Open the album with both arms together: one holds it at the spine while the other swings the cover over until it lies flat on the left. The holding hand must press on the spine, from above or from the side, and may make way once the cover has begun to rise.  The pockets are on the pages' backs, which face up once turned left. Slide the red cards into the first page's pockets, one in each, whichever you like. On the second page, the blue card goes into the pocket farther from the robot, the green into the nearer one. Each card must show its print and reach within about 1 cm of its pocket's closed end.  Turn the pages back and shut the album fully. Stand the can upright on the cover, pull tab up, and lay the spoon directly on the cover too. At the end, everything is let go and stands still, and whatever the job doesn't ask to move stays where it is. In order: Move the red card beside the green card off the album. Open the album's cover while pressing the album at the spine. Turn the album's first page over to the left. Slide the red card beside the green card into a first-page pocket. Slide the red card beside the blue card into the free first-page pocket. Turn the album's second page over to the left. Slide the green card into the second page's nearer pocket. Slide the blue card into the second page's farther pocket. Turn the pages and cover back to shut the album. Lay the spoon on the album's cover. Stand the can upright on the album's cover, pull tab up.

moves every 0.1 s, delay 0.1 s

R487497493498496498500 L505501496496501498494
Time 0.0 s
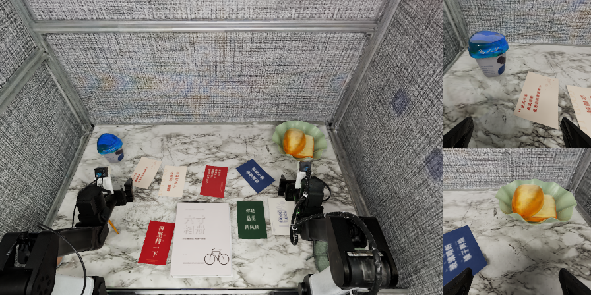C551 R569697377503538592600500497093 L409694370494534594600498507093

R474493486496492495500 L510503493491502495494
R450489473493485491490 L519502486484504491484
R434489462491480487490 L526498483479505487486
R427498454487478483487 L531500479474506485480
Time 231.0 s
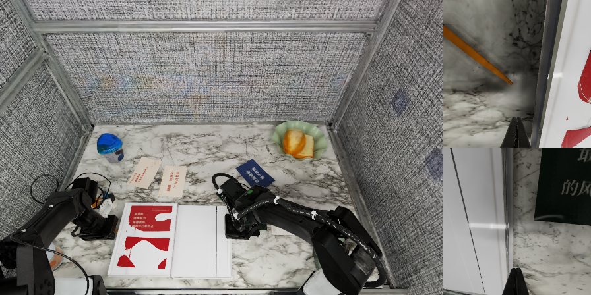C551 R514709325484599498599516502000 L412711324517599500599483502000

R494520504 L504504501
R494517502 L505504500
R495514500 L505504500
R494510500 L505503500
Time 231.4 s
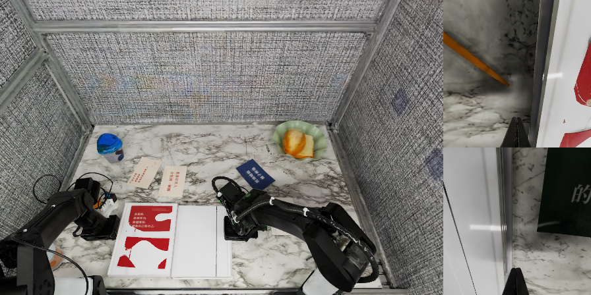C551 R513714326483599500599517502000 L414712325516599500599484502000

R494508500 L504503501
R493508498 L504503501
R491507498 L504503501
R490505499 L503502500
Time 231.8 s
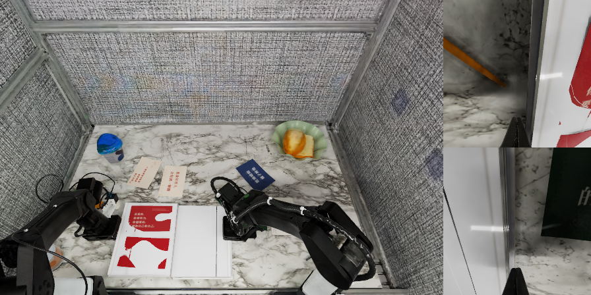C551 R512715326483598500598517501000 L415712325516599500599484502000

R489504501 L503502500
R489502502 L502502500
R489502503 L501502500
R490502502 L501502500
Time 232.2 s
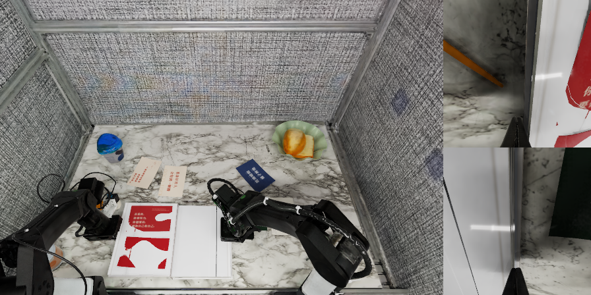C551 R510716326483599499599517501000 L415712325516599500599484502000

R490502502 L501502500
R492502502 L501502500
R494502502 L501502500
R495502502
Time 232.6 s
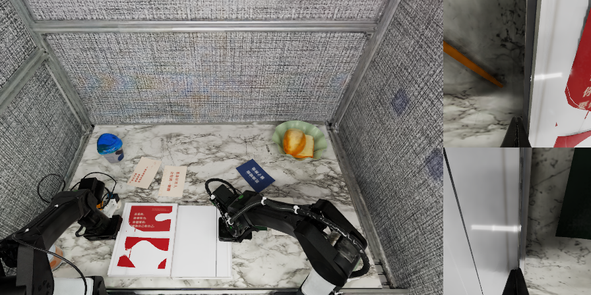C551 R509716326483599499599517501000 L415712325516599500599484502000

R495502502
R495502502
R495502502
R495501502
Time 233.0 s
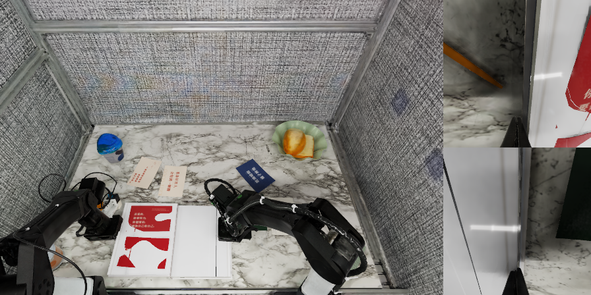C551 R509716326484599498599516501000 L415712325516599499599484502000

R495499501
R496499501
R496499501
R496499501
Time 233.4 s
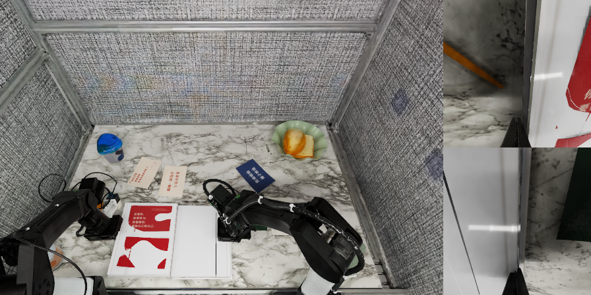C551 R509716326485599498599515501000 L415713325516599499599484502000

R496499501
R496499501
R496499501
R496499501
R497499501
R497499501
R497499501
R496499501
R496498501
R496496501501500503500
R496494501501500504500
R496490501501500507500
R497486501501500509500
R496479501500500513500
R496474501501500516500
R495472500500500521500 L502500500
R494472498500499525500 L502500500
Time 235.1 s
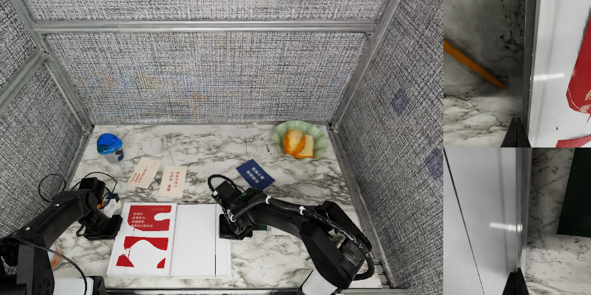C551 R508712326476597499597524500000 L415713325515599500599485502000

R491472498500499528500 L502500500
R489473498501498529500 L502500500
R491482497500498521500 L502499500
R500493494499498510500
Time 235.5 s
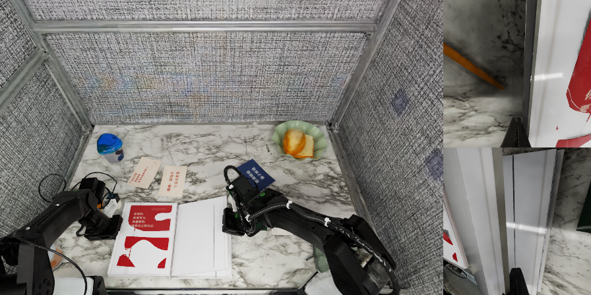C551 R504702327450586501586550501000 L416713325517599499599483502000

R508504493497499501500 L498500500
R513509492497500497500 L496500500
R516511492497501495500 L496500500
R517512493497502495500 L496500500
